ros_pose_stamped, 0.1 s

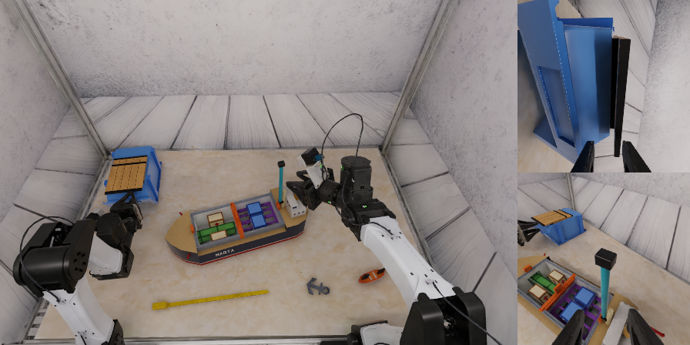R 368 -155 261, 66 67 -35, 72 -69 2, 43. L 427 347 114, 99 11 -10, 10 0 100, 24. Camera -136 -49 865, 66 -1 -75, -2 -100 -1
right_pose: {position: {x: 0.3681, y: -0.1553, z: 0.2606}, orientation: {x: -0.753, y: -0.327, z: -0.529, w: 0.214}}
right_gripper: {position: 0.0429}
left_pose: {position: {x: 0.4274, y: 0.3475, z: 0.1141}, orientation: {x: 0.496, y: 0.551, z: 0.503, w: 0.445}}
left_gripper: {position: 0.0240}

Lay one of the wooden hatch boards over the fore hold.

right_pose: {position: {x: 0.3682, y: -0.1553, z: 0.2605}, orientation: {x: -0.753, y: -0.327, z: -0.529, w: 0.214}}
left_pose: {position: {x: 0.4349, y: 0.3496, z: 0.1237}, orientation: {x: 0.481, y: 0.532, z: 0.521, w: 0.463}}
left_gripper: {position: 0.0247}
